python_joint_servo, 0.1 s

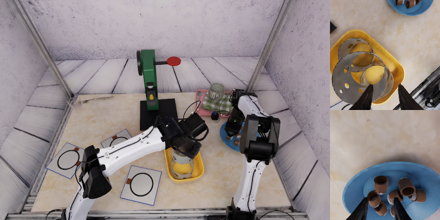R joints -9 123 100 -68 0 -71, 406 -382 65, -1 -2 -100, 87 -50 0, 36. L joints -64 124 124 -66 -5 -22, 245 -149 186, 26 -34 -90, -66 -75 10, 37. Camera -133 -49 875, 65 0 -76, -2 -100 -2
right.servo_j([-0.158, 2.148, 1.742, -1.195, -0.007, -1.237])
right.gripper.move(0.036)
left.servo_j([-1.119, 2.163, 2.166, -1.146, -0.081, -0.392])
left.gripper.move(0.037)

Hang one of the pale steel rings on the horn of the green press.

right.servo_j([-0.156, 2.153, 1.706, -1.140, -0.009, -1.234])
left.servo_j([-1.126, 2.183, 2.164, -1.129, -0.083, -0.389])
left.gripper.move(0.036)
